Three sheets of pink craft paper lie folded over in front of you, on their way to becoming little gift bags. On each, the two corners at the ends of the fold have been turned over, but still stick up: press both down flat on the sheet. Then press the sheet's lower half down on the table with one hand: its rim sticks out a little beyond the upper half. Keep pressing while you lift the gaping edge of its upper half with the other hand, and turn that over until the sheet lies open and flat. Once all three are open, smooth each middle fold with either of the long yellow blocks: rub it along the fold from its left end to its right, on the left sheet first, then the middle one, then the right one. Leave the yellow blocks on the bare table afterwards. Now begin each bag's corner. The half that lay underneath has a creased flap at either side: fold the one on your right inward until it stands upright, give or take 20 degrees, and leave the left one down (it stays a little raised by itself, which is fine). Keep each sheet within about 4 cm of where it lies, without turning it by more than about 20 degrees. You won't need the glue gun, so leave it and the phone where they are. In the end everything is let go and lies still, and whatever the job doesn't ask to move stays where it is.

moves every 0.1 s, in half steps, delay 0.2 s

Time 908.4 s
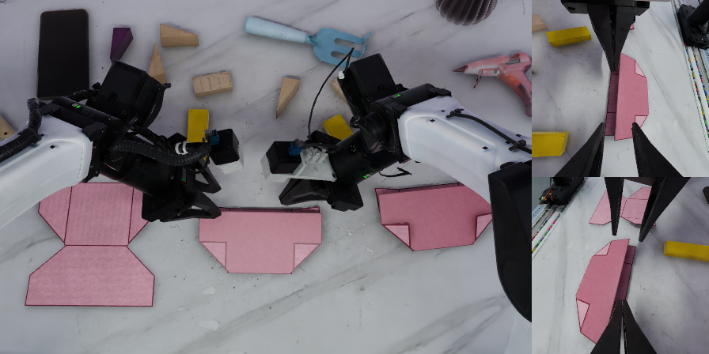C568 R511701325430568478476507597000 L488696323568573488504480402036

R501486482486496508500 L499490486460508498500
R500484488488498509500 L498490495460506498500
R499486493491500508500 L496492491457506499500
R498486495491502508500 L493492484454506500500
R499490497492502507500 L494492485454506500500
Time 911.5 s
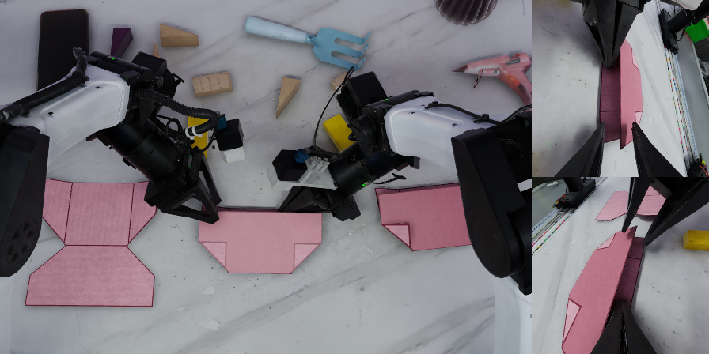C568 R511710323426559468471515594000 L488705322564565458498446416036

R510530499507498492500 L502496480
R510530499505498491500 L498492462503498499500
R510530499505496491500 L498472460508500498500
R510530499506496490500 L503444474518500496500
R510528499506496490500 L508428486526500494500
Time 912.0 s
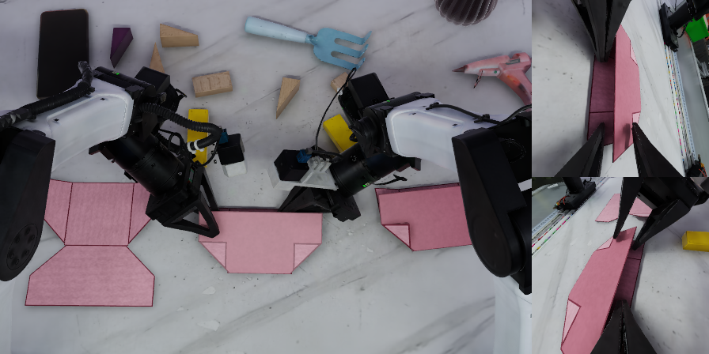C568 R511710323425558468471515595000 L487707316562564455500443418036

R510528499506498490500 L506430478528498495500
R511528501504498489500 L500440459526498499500
R511528501504498489500 L498448451528498500500
R512528500504498489500 L499462444531498502500
R512528500504498489500 L498474442533496503500
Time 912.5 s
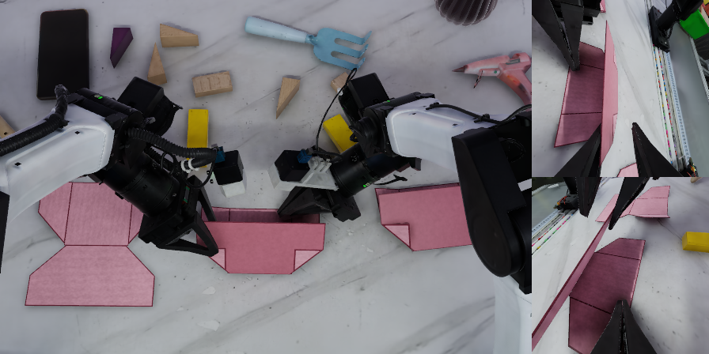C568 R511710323425558468471514595000 L488697307564567462498452412036

R512528500504498489500 L499492440533496503500
R510528499504498489500 L500506443534494501500
R510528499504498489500 L501524453530494501500
R510528499504498489500 L504536464525492500500
R511528501504498489500 L506546481519492499500
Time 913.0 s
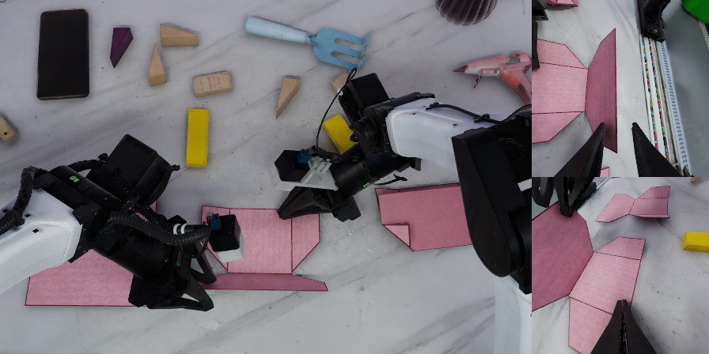C568 R511710323425558468471514595000 L487695289563572471496465406036

R511528501504498489500 L509552492517492498500
R511528501504498489500 L510554506516492495500
R511528501504498489500 L513556517516494495500
R511528501504498489500 L513538526515494497500
R512528500504498489500 L514518528515496497500
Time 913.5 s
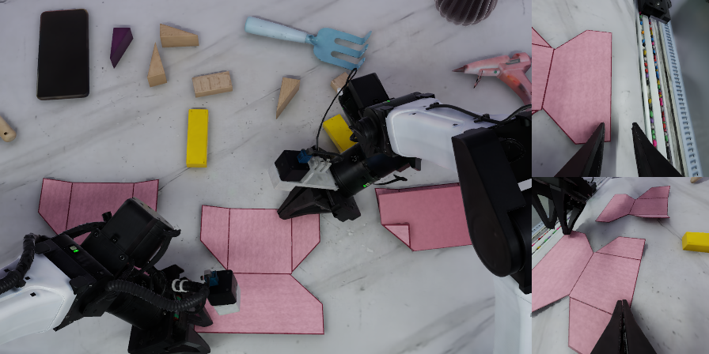C568 R511710323425558468471514595000 L486707279562573473498467405036

R512528500504498489500 L506508526516496500500
R512528500504498489500 L501510523512496502500
R512528500504498489500 L500510521511496504500
R510528499504498489500 L498508520511496504500
R510528499504498489500 L497484517509496505500
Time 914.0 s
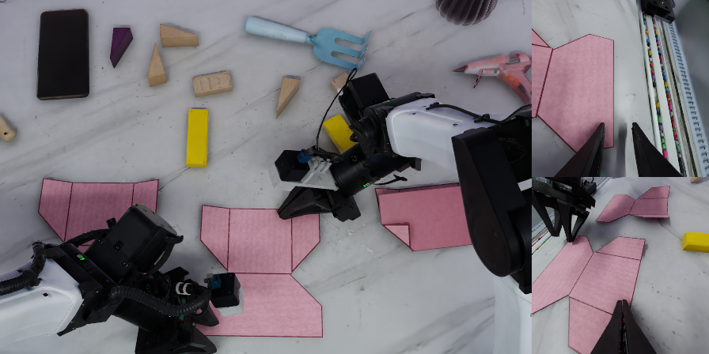C568 R511710323425558468471514595000 L488709280565572475497470405036

R512528500504498489500 L495458513507496504500
R497500505504498489500 L496434511504496505500
R482470508504498489500 L501412507
R483462509504500489500 L503428504
R486456508505500491500 L498456495
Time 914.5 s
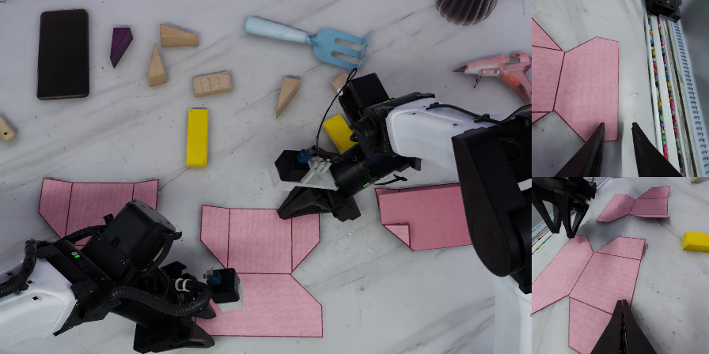C568 R511710323425558468471514595000 L487705282563575480500474403036

R493452501 L495480488493502501500
R496446500 L498484492
R493440501 L504480497
R490434501 L507478499
R490430501504500505500 L508478502501502494500
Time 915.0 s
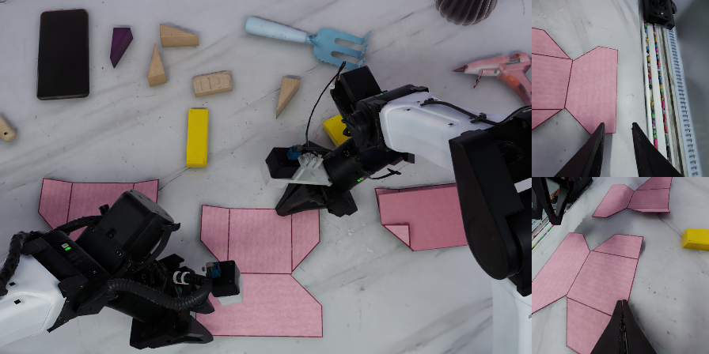C568 R510710324430563468471516595000 L487700282562576480501473404036

R489436499503500506500 L506482501501502494500
R489442499503500506500 L505486498501502494500
R489448499 L505490496
R489450499 L504494497
R488450500502500505500 L503496499
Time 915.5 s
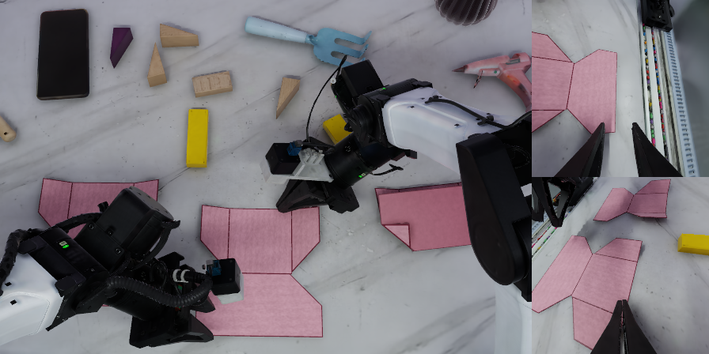C568 R510707324430564469471515595000 L487698282563575480500474404036

R488450500503498506500
R488456500503498506500
R492470498
R494488494
R496498495
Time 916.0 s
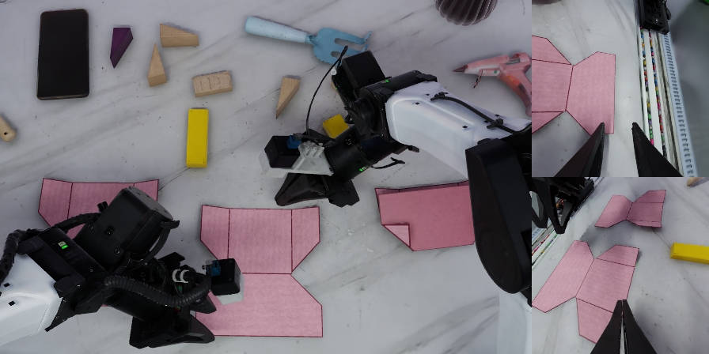C568 R509702325429564470471513595000 L488698282564574479499473404036

hold
hold
hold
hold
R502504501
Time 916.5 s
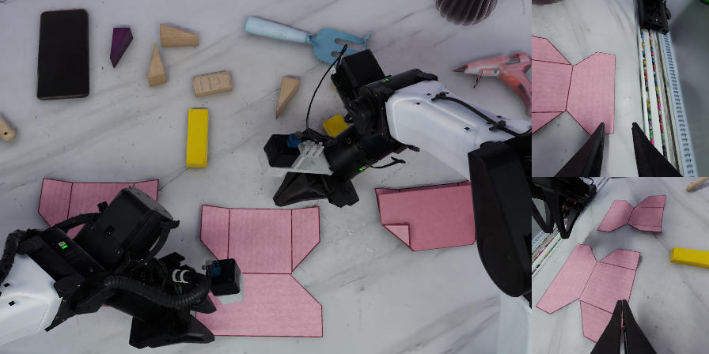C568 R509701324428563469471513595000 L488698282564574479499473404036

R502504501
R502504501
R502504501
R502504501
R515480502499506497536 L522490515503496499500
R530456501500510496536 L544482527504494497500
R551444499501516494523 L564482541504492497500
R570436498501518494500 L570496546503490499500
R590458495500520491500 L567510549503486504500
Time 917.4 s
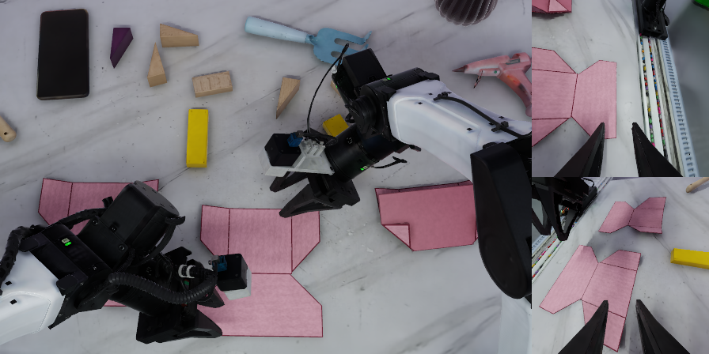C568 R510698324428562470471513595035 L492694284566573480498476403036

R598486489495520488500 L567514549503486504500
R599506483495518488500 L569512553505486503500
R599510483496516486500 L573512555505484503500
R597508483500514488500 L570514555505484503500
R597504483502512488500 L571516554503484502500
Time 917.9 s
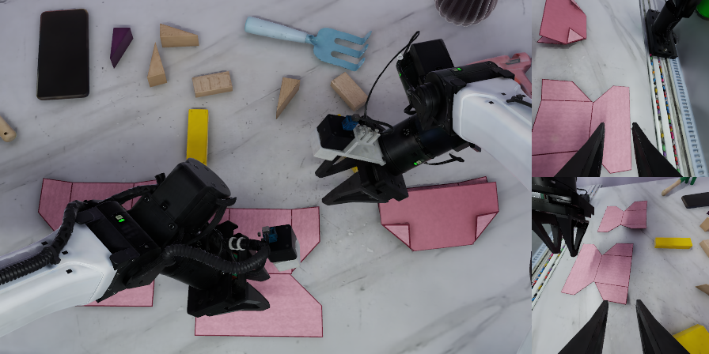C568 R525690325425563480486514598035 L506693292568572484500478403036

R598506482501512489500 L570516555503484502500
R598506482501512489500 L571516554506484501500
R597506479500512488500 L571516554506486501500
R594506475500512488500 L571518554506486501500
R593506474499510490500 L571520554505484503500
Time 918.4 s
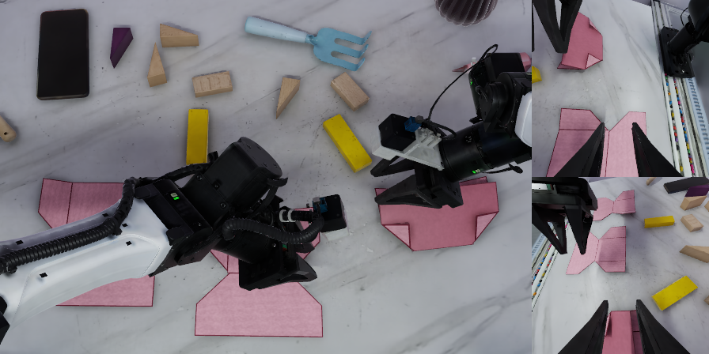C568 R543690326425565490498513599035 L520692301570571489505481402036

R593506474499510490500 L569522553503484502500
R594506472496510491500 L570522551503484502500
R592506471496510491500 L569524553503484502500
R561506473495506493500 L546526537503486504500
R555508476495504493500 L540526534503488504500
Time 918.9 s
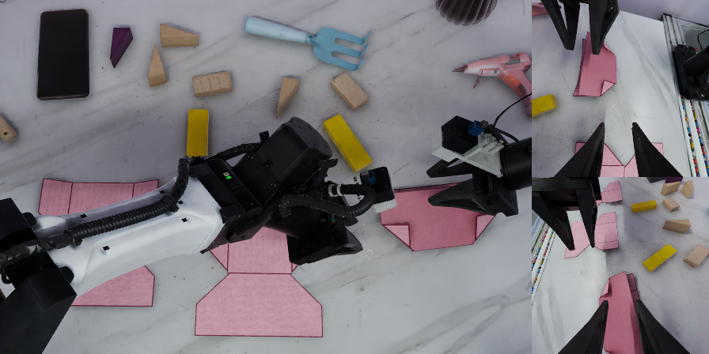C568 R561690326426567501511511599035 L535691310572569495509484402036

R551510478495504493500 L538528531503488504500
R553512479494504494500 L542528535503488504500
R545512482492504493500 L528532523502490505500
R533518482491502495500 L523534520501490507500
R524524481491500495500 L521534519501490507500
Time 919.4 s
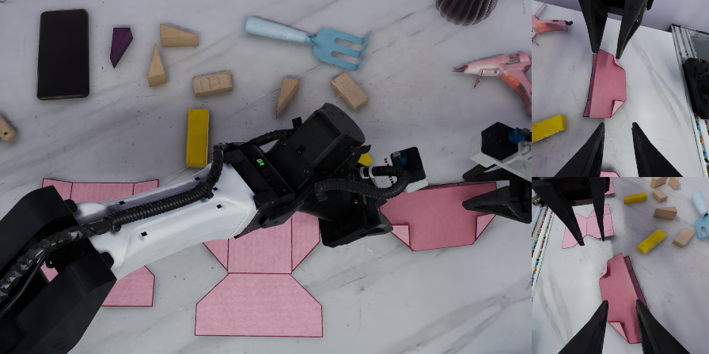C568 R572690325427568507517509598035 L544691316574568499512486402036

R524526481490502497500 L522534522499490506500
R526526482490502497500 L516538516498492508500
R524526481491502495500 L513542514498492508500
R523528483491502495500 L511542513498492508500
R521528482491502495500 L514542512498492508500
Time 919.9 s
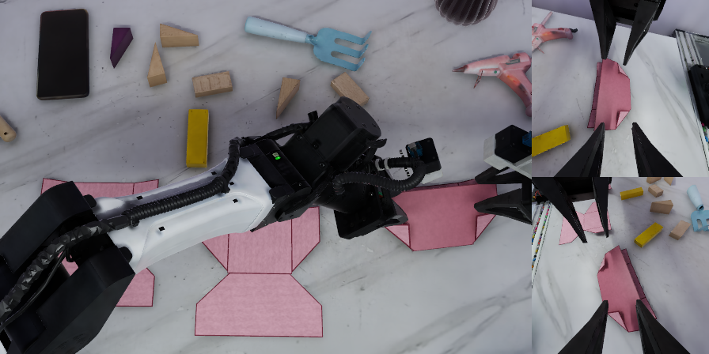C568 R576692324427568508520509598035 L549690319575567502513488402036

R521528482491502495500 L514540512498492508500
R517526482493500496500 L508538509498492508500
R511522481493498496500 L502538505497492510500
R506520481490498497500 L497540505497492510500
R506520481490498497500 L500538504497492510500
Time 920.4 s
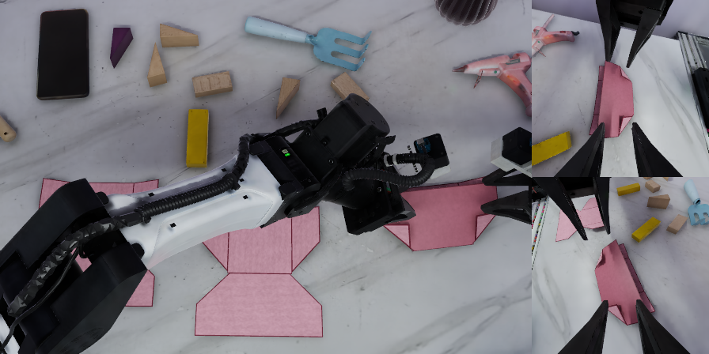C568 R579694324428569510522509597035 L551691321575566502514488402036

R506520481490498497500 L500538504498492508500
R506520481490498497500 L500538504498492508500
R504516481492500498500 L498536503498494508500
R503510486494500499500 L498524503500496504500
R501504494 L498510503
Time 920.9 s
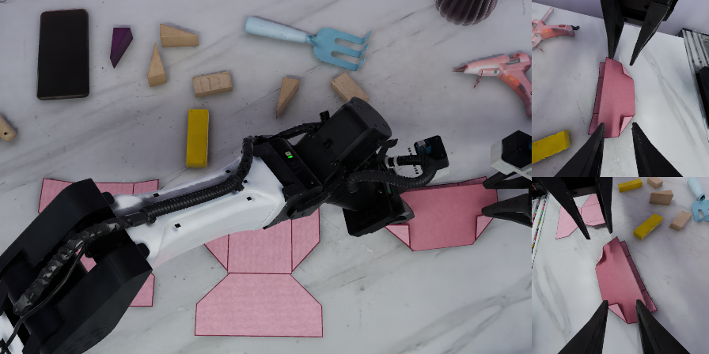C568 R579695323428569508521510597035 L551693321573568503516488402036

hold
hold
hold
hold
hold
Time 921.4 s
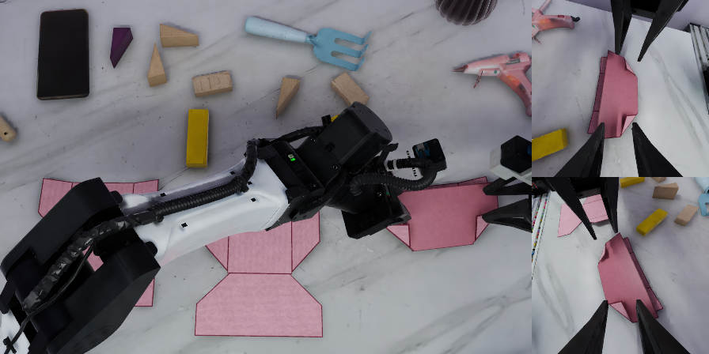C568 R580696322429570507521512597035 L551696321572570504518488402036

hold
hold
hold
hold
hold
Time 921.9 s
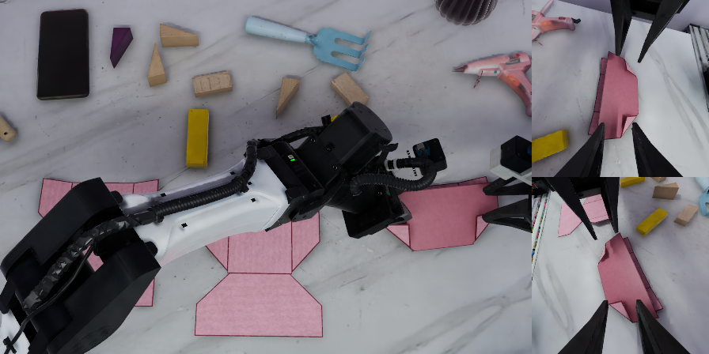C568 R580696322429570507521512597035 L551696322572569505518488402036

L501496498
L501496498
R508508507500502500500 L510504499498496499500
R516518516500504500500 L520514497498492499500
R516518516 L517514498500492500500
R514510515 L513514501500494500500
R509502512505502496500 L506516506
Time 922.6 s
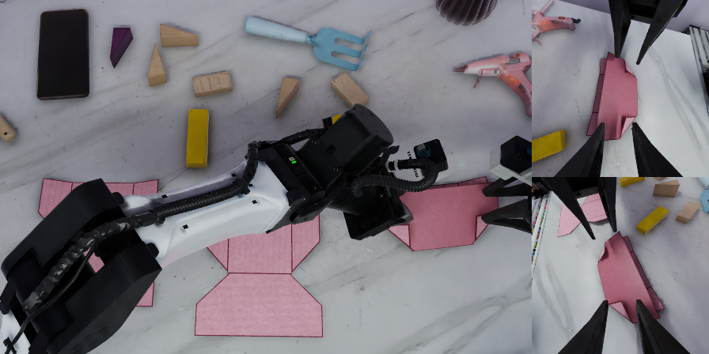C568 R580698322428569506521514597035 L552696321572569505519488403036

R508498511505502496500 L502516508
R508498511505502496500 L501518507
R508498511506502497500 L501518507
R508522511505502496500 L499540506
R505546507 L500556504
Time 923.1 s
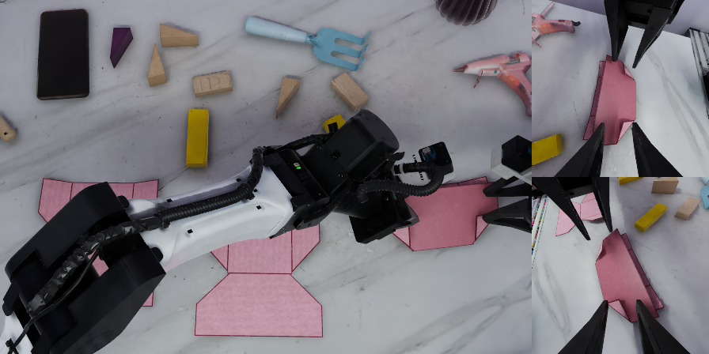C568 R581699323428569506522514597035 L553696320573568506520488403036

R503562506509500496500 L501564507508498502500
R499572502514500496500 L499566511516498504500
R498562503524500495500 L500554512528500504500
R500550512534500492500 L503546511536502506500
R501532514531500494500 L502532508529502505500
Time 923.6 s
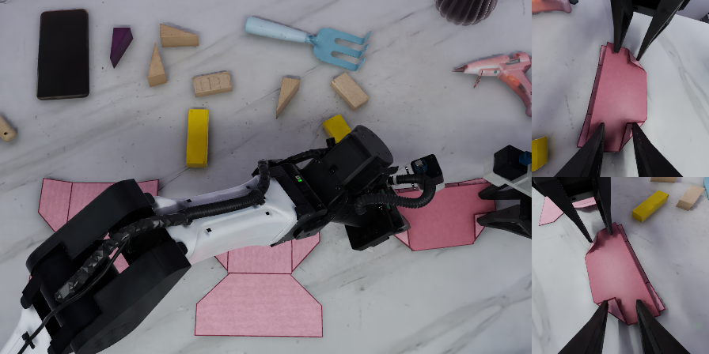C568 R581707324430571510523509597035 L553707322571570509522491403036

R502518513522498494500 L501518507520502505500
R508518511514498492500 L494518503510502506500
R508518509510496490500 L490518501506502506500
R508518507510496490500 L491518500503502506500
R507518504509496489500 L490520497502502505500
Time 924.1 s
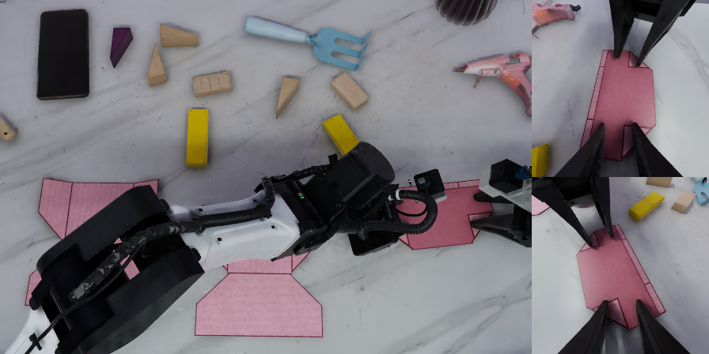C568 R581710325429568519525500597035 L554710323571568518522503402036

R509490505509496489500 L490492497501500507500
R510462503507496488500 L490462497501500507500
R508434502506496490500 L490436497499500506500
R505410503506496494500 L490408497499500506500
R499408497 L495392497
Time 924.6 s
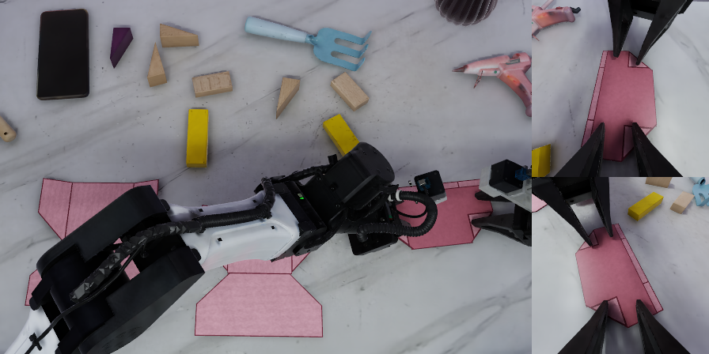C568 R582709325431570520525497597035 L554710323571568518521505402036

R492420489 L502376501
R487448481494498503500 L510384503505500491500
R487468481494498503500 L510402503504500489500
R490480485494498503500 L509420500504502489500
R492482489 L509428500503502490500
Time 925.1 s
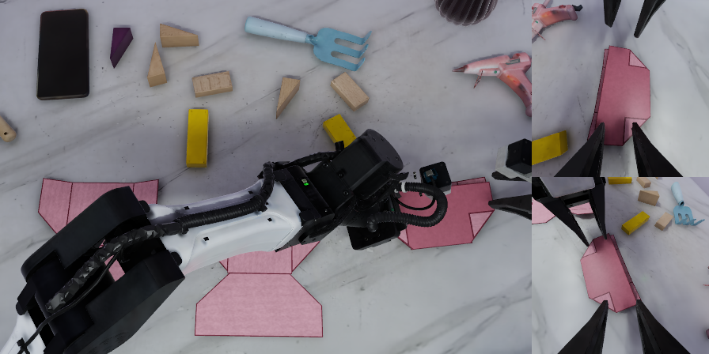C568 R583696327433571522524492597035 L552703323566573518521504402036

R487488499491488492465 L506428510490500481500
R481494510486478485465 L504426518479500472500
R476502519480470479485 L502428522465500464500
R473514515472468477500 L499434530458498460500
R475524507465468476500 L501438526454498460500
